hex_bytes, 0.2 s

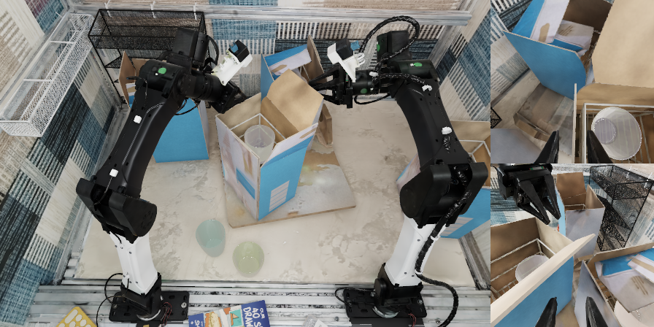R 160 507 569, -95 27 18, 18 -2 98, 26. L -29 517 559, 59 65 48, 61 2 -79, 27. Camera 861, -2 83 56, 100 2 0

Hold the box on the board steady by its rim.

800800800800800800B877C28088467F27E77F3B2D
